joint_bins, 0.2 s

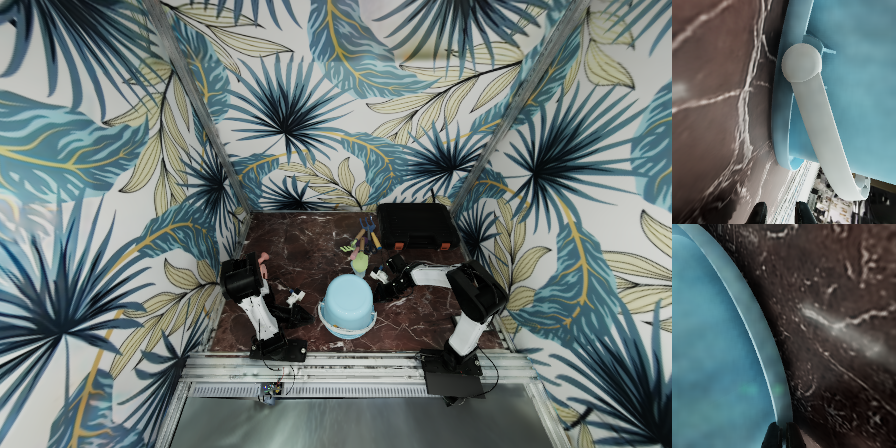R joints 31 104 48 -22 -42 15, 202 -48 18, -25 65 -72, 24 -68 -69, 4. L joints 26 108 21 -50 56 46, 107 201 28, -1 -93 -38, 12 -38 92, 16. Camera -133 90 914, 64 4 -77, 6 -100 0

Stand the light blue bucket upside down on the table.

128 128 128 128 128 128 8 128 129 129 128 128 128 45
